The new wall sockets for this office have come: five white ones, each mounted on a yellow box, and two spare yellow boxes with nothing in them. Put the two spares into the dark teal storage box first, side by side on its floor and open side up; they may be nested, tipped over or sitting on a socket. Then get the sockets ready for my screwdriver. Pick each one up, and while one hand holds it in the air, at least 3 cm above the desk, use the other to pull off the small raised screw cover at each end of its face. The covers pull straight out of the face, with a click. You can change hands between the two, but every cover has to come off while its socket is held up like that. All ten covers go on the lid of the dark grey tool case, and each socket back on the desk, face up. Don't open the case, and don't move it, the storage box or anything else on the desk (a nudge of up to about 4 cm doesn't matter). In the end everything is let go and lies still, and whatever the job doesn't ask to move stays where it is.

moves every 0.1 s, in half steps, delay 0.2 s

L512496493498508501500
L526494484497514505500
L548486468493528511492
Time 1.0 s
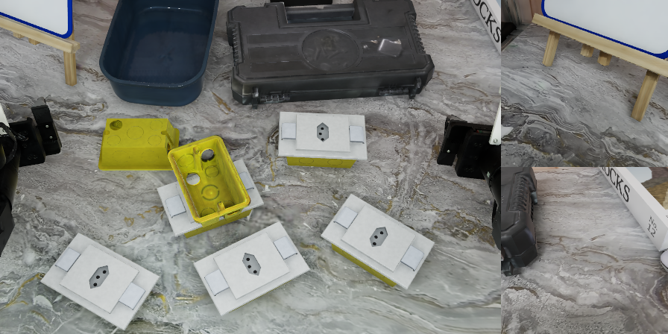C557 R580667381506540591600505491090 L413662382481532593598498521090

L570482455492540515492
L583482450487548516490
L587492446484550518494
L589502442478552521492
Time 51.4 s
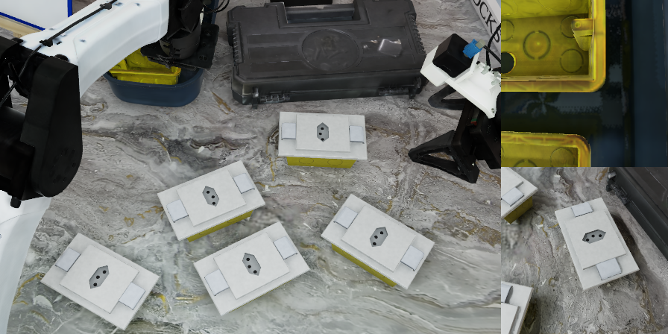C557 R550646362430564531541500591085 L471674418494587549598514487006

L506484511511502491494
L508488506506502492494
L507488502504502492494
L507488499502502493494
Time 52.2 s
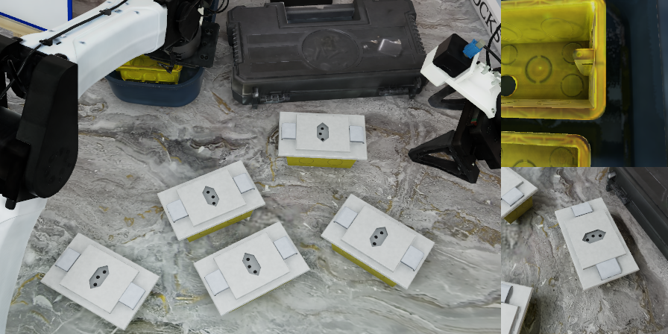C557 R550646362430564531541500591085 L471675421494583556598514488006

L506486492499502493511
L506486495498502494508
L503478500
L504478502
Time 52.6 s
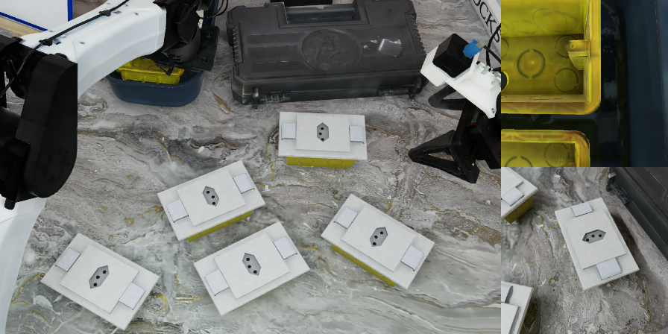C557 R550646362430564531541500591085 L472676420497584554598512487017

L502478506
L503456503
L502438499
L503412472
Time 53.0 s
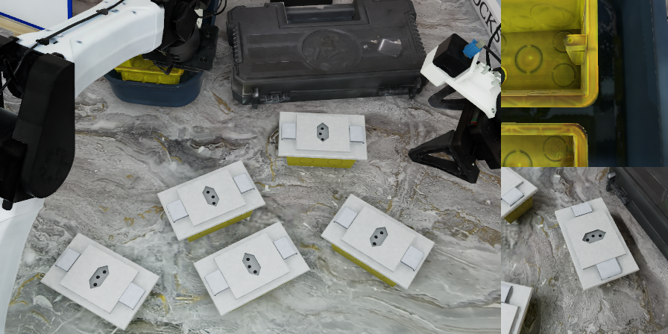C557 R550646362430564531541500591085 L472675419498585553599511487016

L502394443
L507408427503506500500
L515436418500512500500
L528488430499526498509
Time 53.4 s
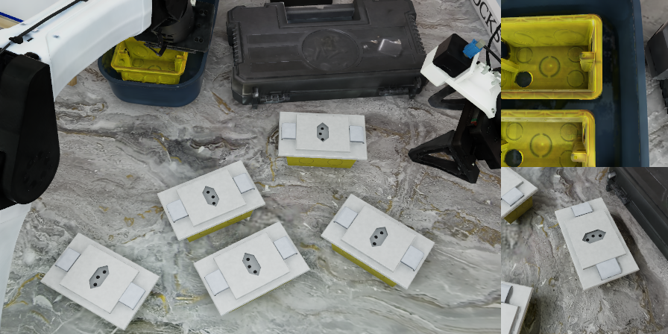C557 R550646362430564531541500591085 L472656415500582557599508487016

L538526448499538496509
L545542463502548493512
L552534475507554489507
L558516483511558485510
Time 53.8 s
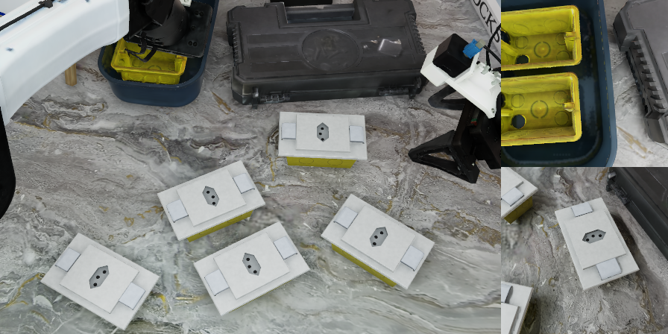C557 R550646362430564531541500591085 L474654403510583556597505475028

L561502486517558483507
L563500485517560483511
L558506483516558482507
L556508482516558482510
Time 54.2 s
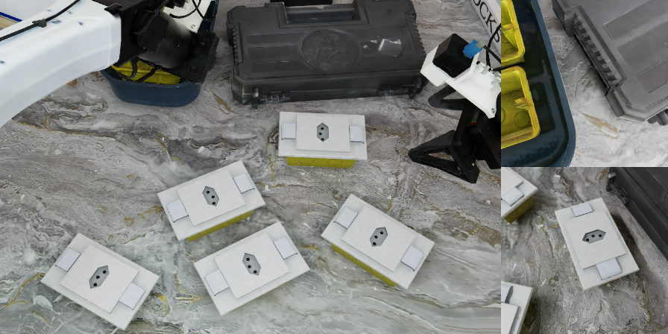C557 R550646362430564531541500591085 L481656398530580553587500451041

L553510479514558483507
L552508478514560483511
L552506475516560482507
L552510472516560482510
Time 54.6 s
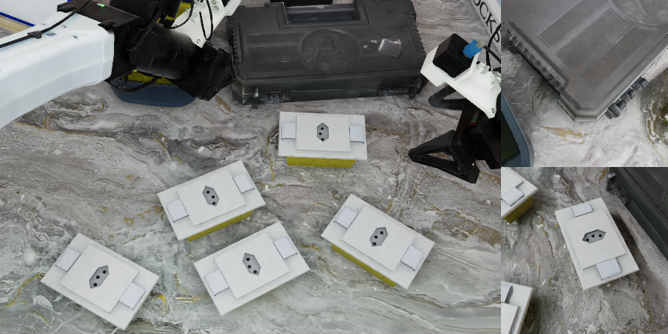C557 R550646362430564531541500591085 L488657395549574546572495431054

L551516468513560481507
L551516468513560481511
L550524466513560481507
L549536465509560482510
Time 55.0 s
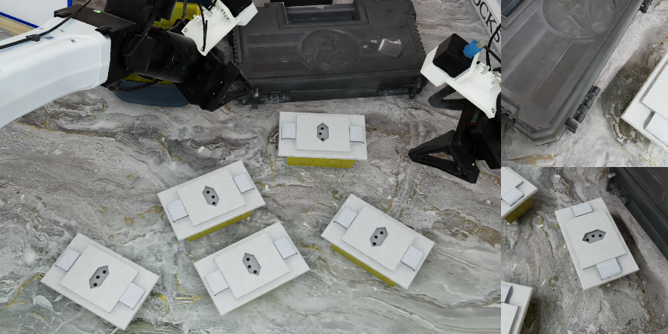C557 R550646362430564531541500591085 L495654390566566535551495414067

L549546465507560484507
L536546475504546489500
L533534478505542488507
L530526480504538489507
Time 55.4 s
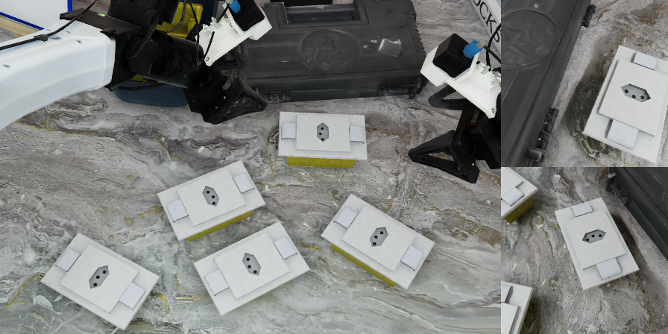C557 R550646362430564531541500591085 L500656386578560520528496404077

L530526480504538489500
L524534482501530492500
L521540478498528494506
L521540478495528494506
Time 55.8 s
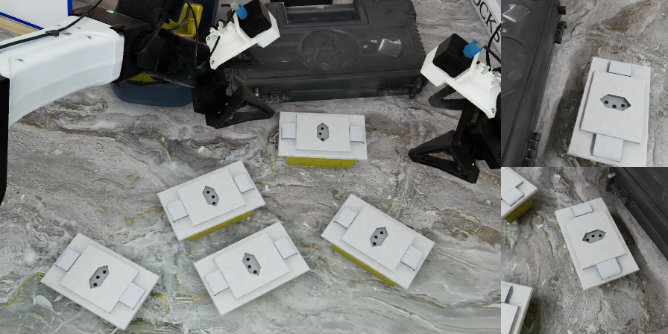C557 R550646362430564531541500591085 L504655384583555511514500401083

L523538478496528493500
L525540477496528493500
L519540476496524495500
L514538483495518497500
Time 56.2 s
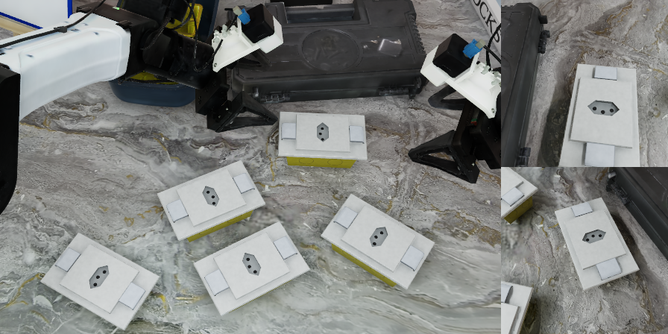C557 R550646362430564531541500591085 L505655383585553504504501400089

L511536485493514498500
L511536488493510498500
L510538490493510498500
L510538490492508499500
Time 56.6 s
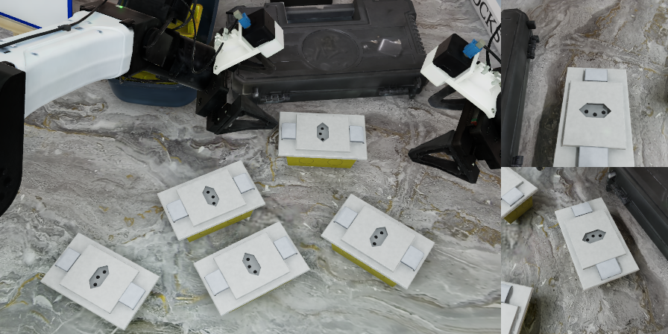C557 R550646362430564531541500591085 L506655382586552501500502400089

L508534491494506499500
L505520493496504498500
L506502495
L505498496
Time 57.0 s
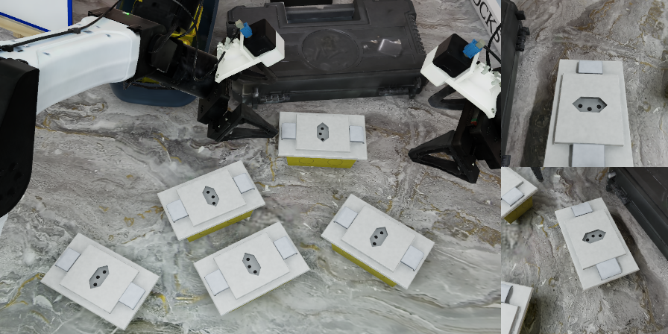C557 R550646362430564531541500591085 L506660381586552497497499400089

L504500499
hold
hold
hold
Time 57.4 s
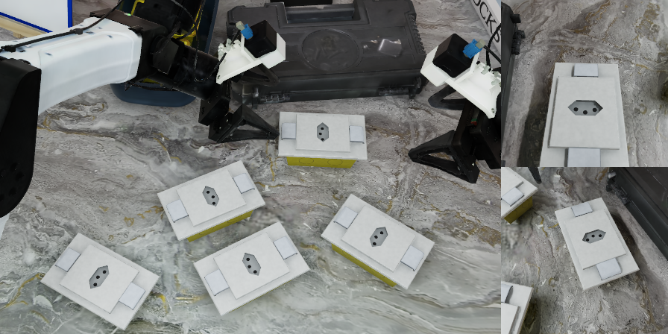C557 R550646362430564531541500591085 L507660380586551496496499400089

hold
L498504501
L497504500
L497504500
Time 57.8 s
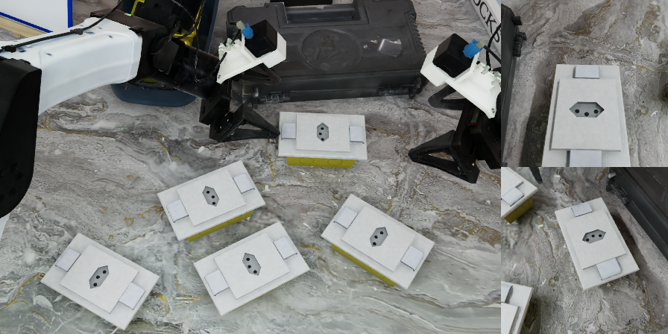C557 R550646362430564531541500591085 L507660381586550496496499400089

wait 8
L513514497
L530524496
L547540494500502503500
L557548494
L554546499
L539526509
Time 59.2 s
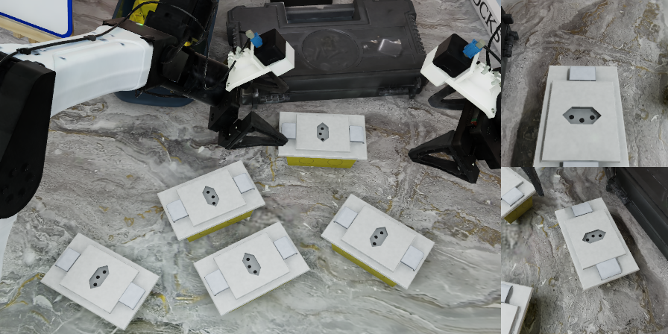C557 R550646362430564531541500591085 L512666378586551493494497400089

L530516517507494499500
L524510519507494499500
L521514516507496499500
L520518512506496501500
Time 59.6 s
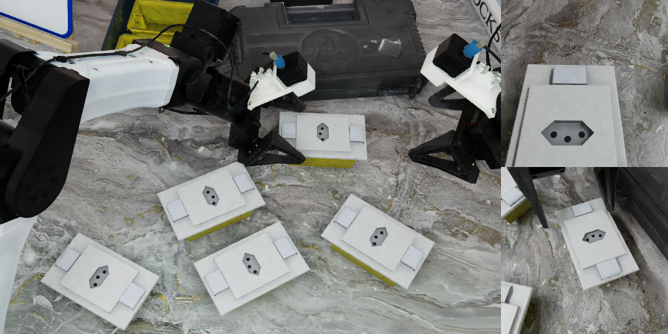C557 R550646362430564531541500591085 L517671378586551493493497400089

L519514510
L518516509
L516516507
L516516507
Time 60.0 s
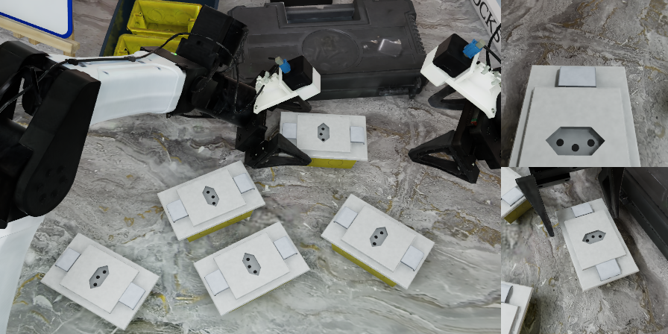C557 R550646362430564531541500591085 L519674378586550493494498400089

L514510507
L511504507
L508500509
L505500509
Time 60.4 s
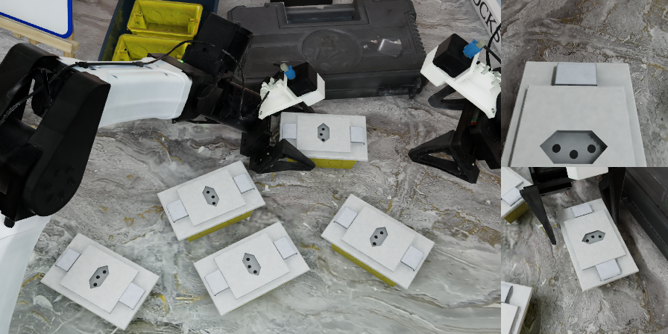C557 R550646362430564531541500591085 L521676378586550493494498400089

L505500509
L506500508
L505500506
L504498505
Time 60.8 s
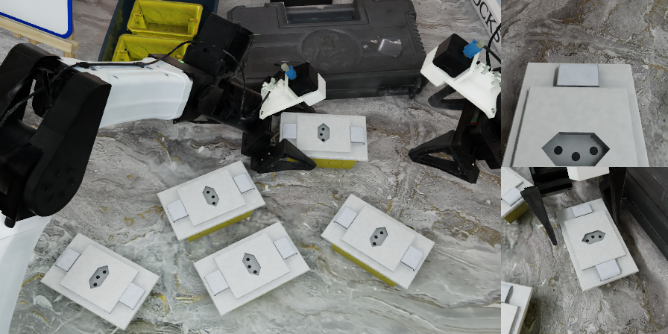C557 R550646362430564531541500591085 L521676379586551494494498400089

L503498503
L501496504
L501496504
L501496502
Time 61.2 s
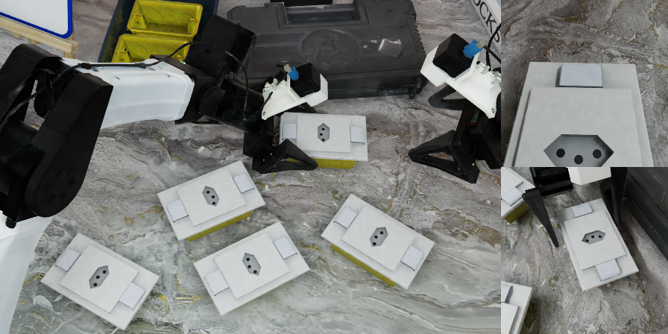C557 R550646362430564531541500591085 L521676379586551495495499400089

L501496502
L501496502
L501496502
L501496502
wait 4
L500500500500500500460
L500500500500500500460
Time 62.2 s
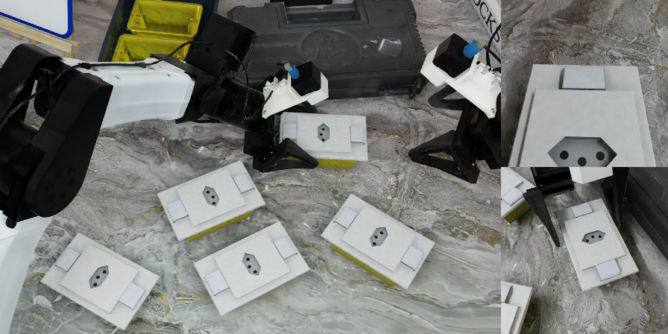C557 R550646362430564531541500591085 L522676379586551496495499400089

L499500498498500501460
L499500498498500501460
L500500500500500500460
R480496501500492500500 L500478500
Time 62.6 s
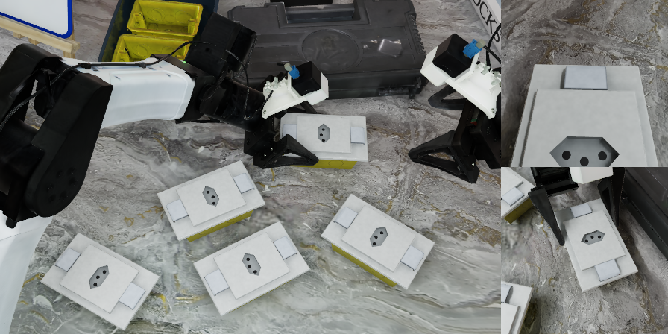C557 R550646362430564531541500591085 L522676379586551496495499400077

R460492499500484500500 L500456500
R439488499500476500486 L499428498
R423482501500470500486 L500400500
R419480502500468500492 L500376500
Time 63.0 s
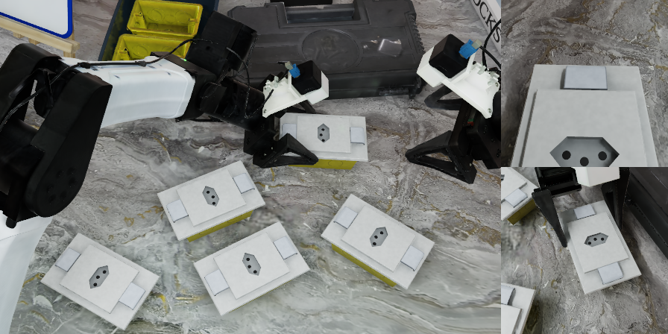C557 R547646362429565527537501593079 L521675379585553495496497400077

R416478502500466500486 L488364489508500494490
R413480499500464500486 L472366476509500492490
R421482498500468500493 L466388468508498494490
R427484496501470502489 L448422452505498493490
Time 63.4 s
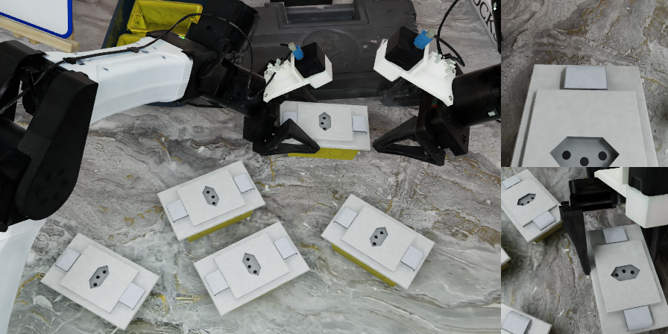C557 R533643362425565515520501598058 L521664378584553495496497400077

R432484494501472502489 L437452446502496496490
R437484495501474502494 L431466448502496496490
R448488497500478503500 L446460467508496494490
R466492497498486501500 L458450478512496490490
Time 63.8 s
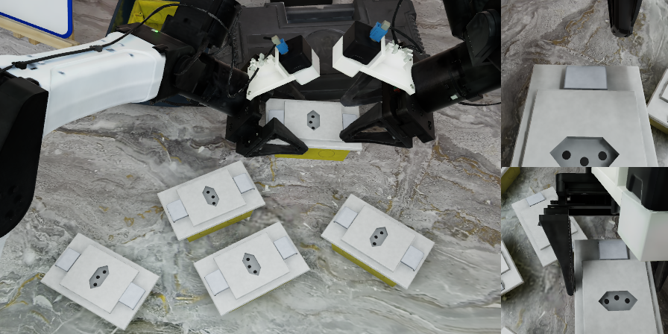C557 R523641362424565504506500600047 L513659369584555495498493400077

R482496497498490501500 L466450481514498489490
R487496497500494503500 L469452481512498490490
R489494499500494503500 L473456486512500490490
R487496500500494503500 L475458489512500490490
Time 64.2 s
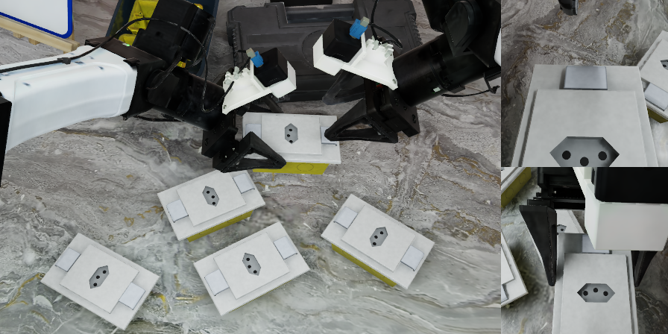C557 R520640361424566501502501600047 L507658365584555497500493400077

R487496500 L477460488512500490490
R487496500 L479460487511500491490
R492496499 L480458488511502491490
R496496498 L480458488512502490490
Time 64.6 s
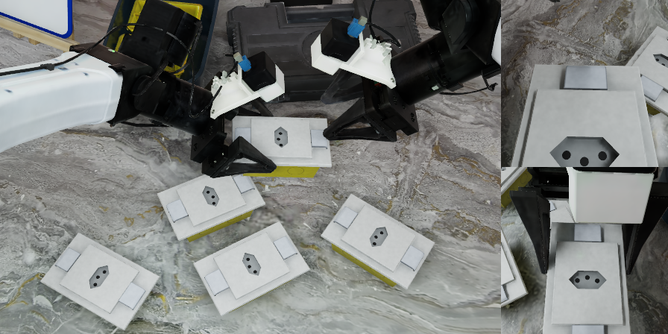C557 R519640361424565499500501600047 L504657363584555498502493400077

R497496500 L483462488511502491490
L485466489509502492490
L492466494511502491490
L493466495511502491490
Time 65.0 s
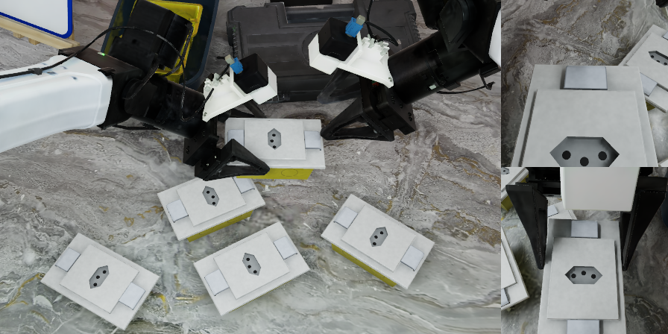C557 R519640361424565499499501600047 L503656362584554499502494400077

L493466495511502491490
L495464497511502491490
L496466498509502492490
L497476500506502492490
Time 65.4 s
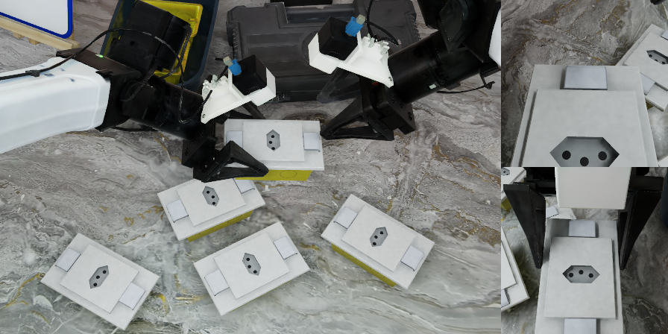C557 R519640361424565499499501600047 L502655362584554500502496400077

L499492498
L500502497
L500504497
L502504499
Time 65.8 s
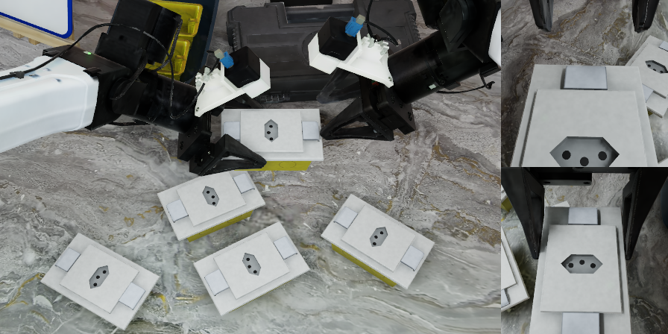C557 R519640361424565499499501600047 L502651362586551501502499400077

L502504499
L500506500
L500506500
L500506500
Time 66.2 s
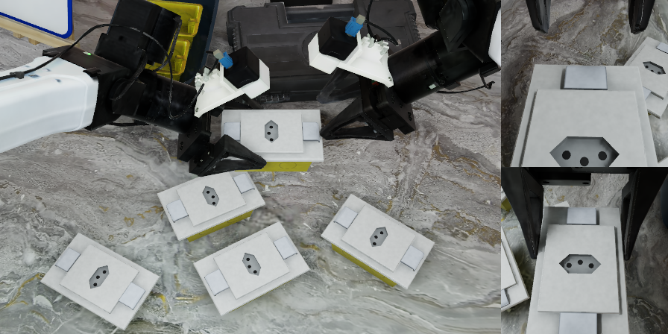C557 R519640361424565499499501600047 L502651362586551501501499400077

L500506500
L500506500
L500504500
L500504500
L500504500
L500504500
L500504500
L500504500
L500504500
hold
R490512500501500502500
R480522501501502504500 L500504500
R482524500
R486530499
R490526503
R491528502
R492528499498502504500
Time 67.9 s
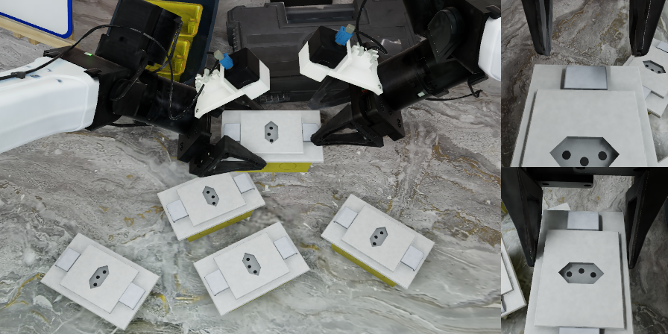C557 R516643361423564499499500600047 L502652362586551500501499400077

R494524499
R497524500
R497524500
R497528497
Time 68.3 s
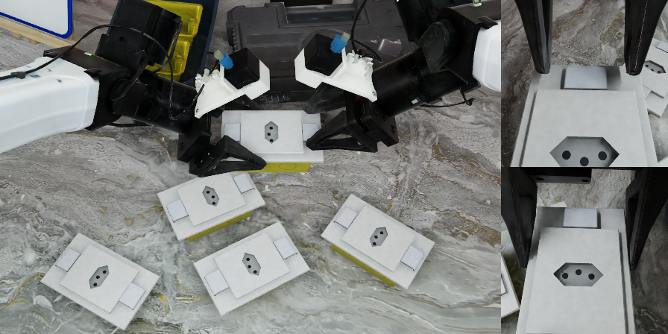C557 R515645362422563500499499600047 L502652362586551500501499400077

R499526496
R499520496
R499514496
R499512496
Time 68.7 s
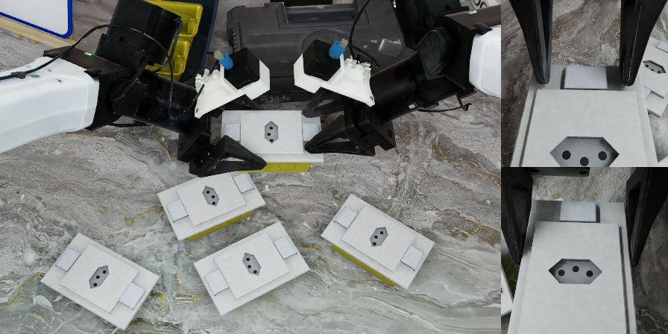C557 R515648362422563500499499600047 L502652362586551500501499400077

R499514493
R499514493
R501512494
R502508496 L501496502
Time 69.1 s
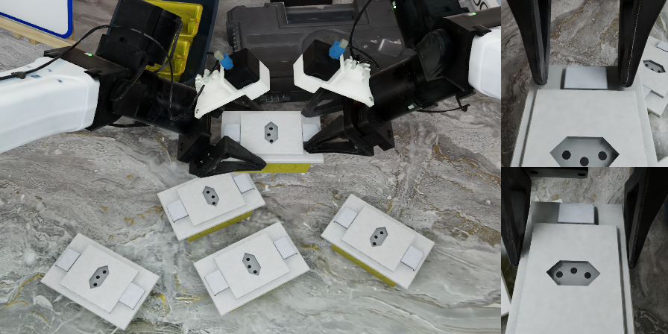C557 R515648362422562500499499600047 L502652362586551500501498400077

R502506496 L503494503
R502506496 L503494503
R503506497 L503494503
R502504499 L503494503
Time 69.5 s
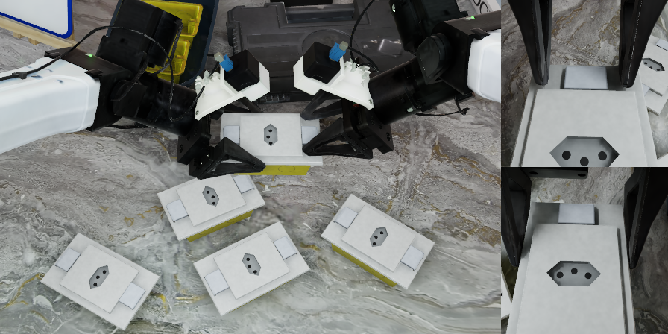C557 R514649362421562500499500600047 L501653362586551500501498400077

R502504499 L503492503
R502504499 L503494503
R502504499 L503494503
L503492503
R502504499 L503494503
R502504499 L503494503
L503494503
L503494503
L503494503
L501494502
L501494502
L501494502
L501494502
L501494502
R502502499499500498460 L501494502
R502502499499500498460 L501494502
R501500502502500499471 L502494499
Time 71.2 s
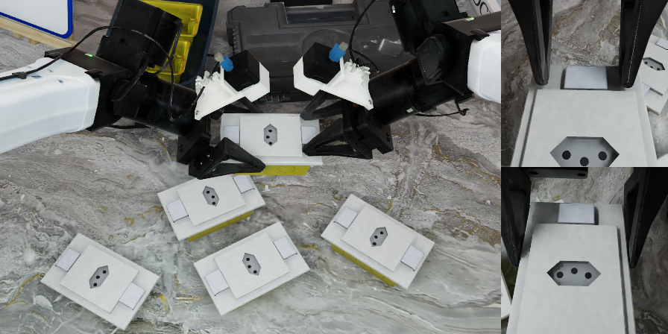C557 R514649361421562499499500600029 L501653362586552501502499400077

R502500499500500500475 L502494499
R500500500500500500475 L500494500
R502500499500500500475 L500494500
R501492502499500498490 L500494500
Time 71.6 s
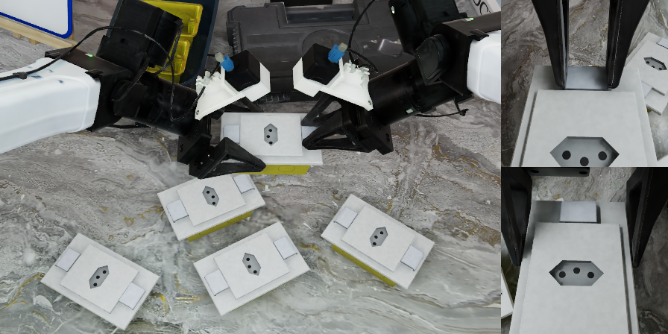C557 R514649361422562500499500600026 L502653362586552501502498400077

R503484503497502497490 L500494500
R503476503498502494490 L502494499
R500470503498502494490 L500496500
R500466503498502494490
R500462503499502496490 L496502498
R498458504497504497490 L496504498
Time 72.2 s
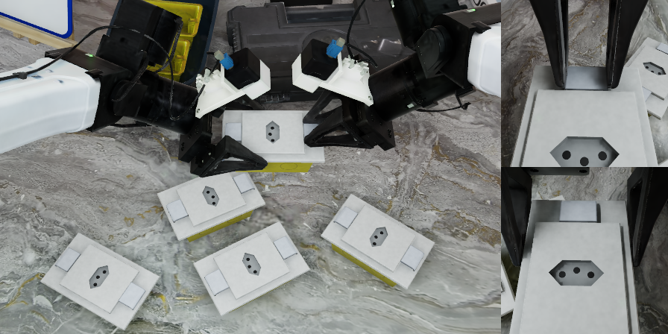C557 R515647361424566499500501600026 L502651362587549500501499400077

R497454505 L494508499499498506490
R497450505500504500490 L494512499498498507490
R495448504500504500490 L493516498496498508490
R495454504 L492520499496498508490
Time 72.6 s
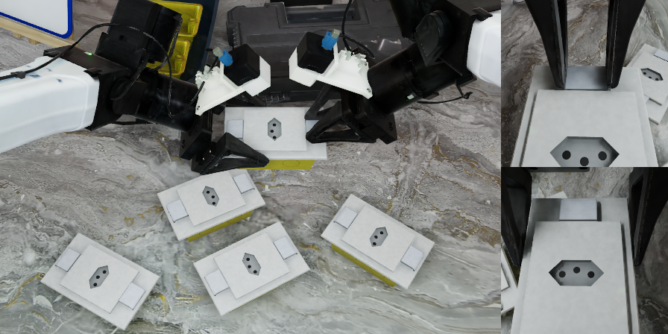C557 R515645361428569498501503600026 L503649362588548500500500400077

R494458505502502506490 L490524498495496509490
R493462504504502507490 L490526498495496509490
R494462505505502509490 L492526499495496509490
R494460508505502509490 L492524499496496508490
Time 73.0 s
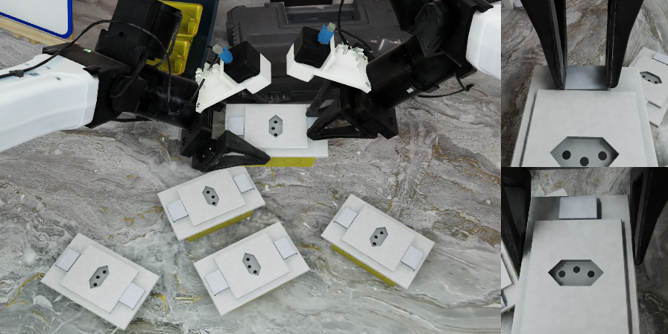C557 R516644361430571498502505600026 L503649362588548499499501400077

R494460508506500511490 L492522499496496508490
R494460508506500511490 L492522499496496508490
R494462508508500509490 L492522499495496507490
R492468506508498509490 L493524501494496508490
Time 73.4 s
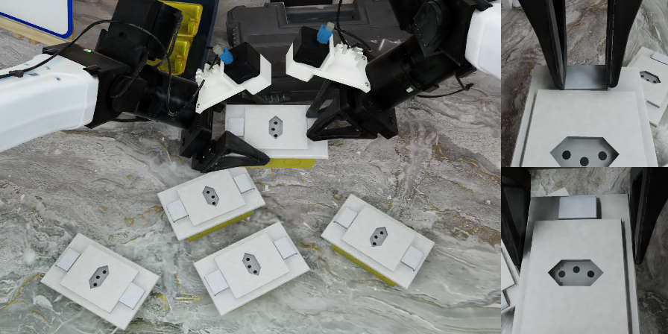C557 R516643361430572498503506600026 L503648362588547499498502400077

R491474505508498509490 L496520498492496506490
R497492500504500505490 L509494498498504491490
L516478497501508486490
R501508502 L516476497503508485490
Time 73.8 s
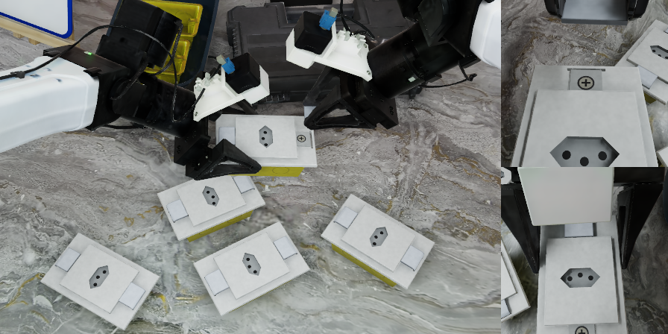C557 R514638361427568499501504600026 L500655362582557503504498400077

R503512500 L515476496501508486490
R502512499 L513480497501506489490
R502510499 L509484495500506490490
R501506502 L507490496501504494490
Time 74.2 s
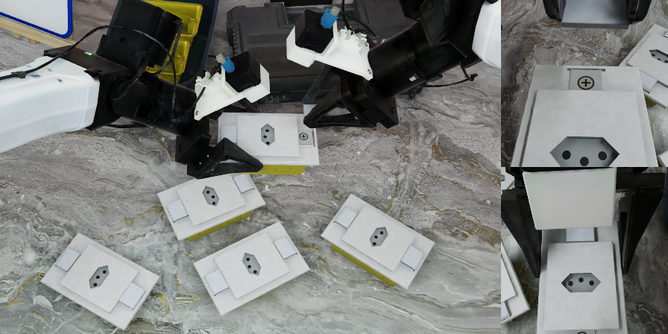C557 R514639361427568499502503600026 L501653362585553502502499400077

L504494499
hold
hold
hold
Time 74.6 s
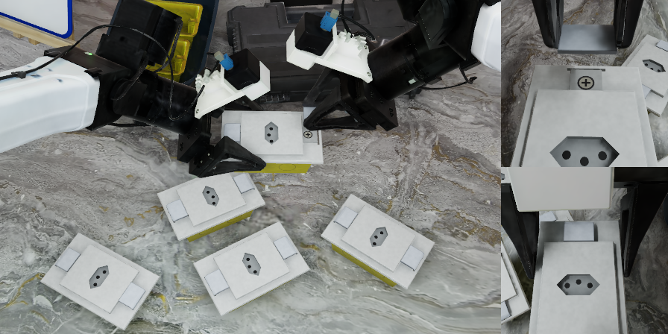C557 R514639361427568499502503600026 L502652362586551500500499400077

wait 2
R511508522500504500490
R519514544500508500490
R527522571501514502490
R529528588501516502490
R528530594503516503490
R520520574504512502490
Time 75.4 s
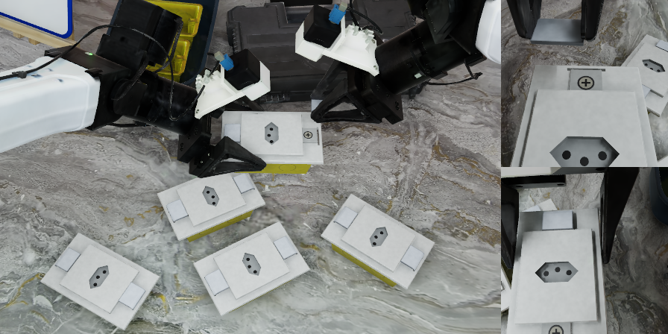C557 R518642368427568503508504600026 L502652362586551500500499400077

R520518574504512502490
R521518579503512503490
R527522592504516505490
R523524575503512503490
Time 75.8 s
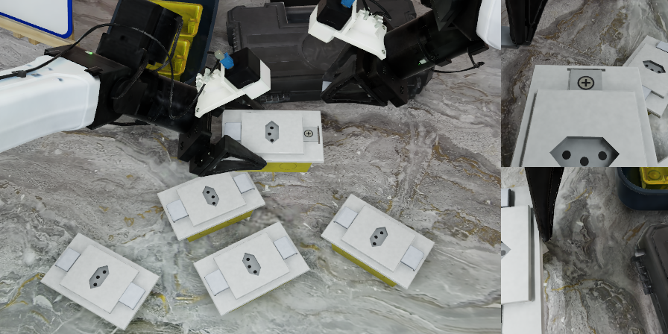C557 R522645379427568509515502599026 L502652362586551500500499400077

R523524572501512504490
R521522579503512503490
R527524592504516505490
R523524575501514504490
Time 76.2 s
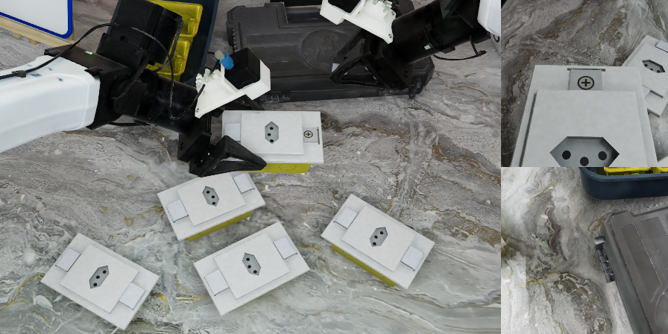C557 R526648390428567515522502598026 L502652362586551500500499400077

R523528572500514503490
R524528576501514504490
R527532586503516503490
R529552579503516503490
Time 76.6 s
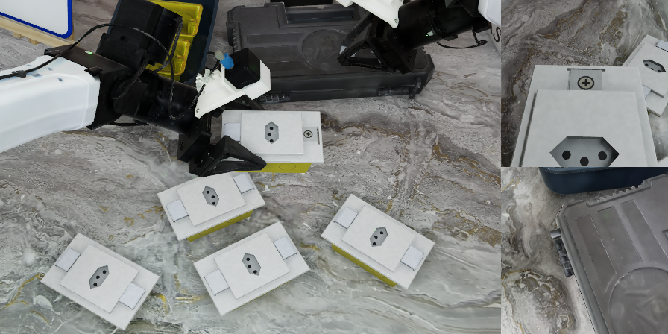C557 R530651401428566521529501596026 L502652362586551500501499400077

R525566568500512503490
R514572545501508502490
R506568532
R504552520
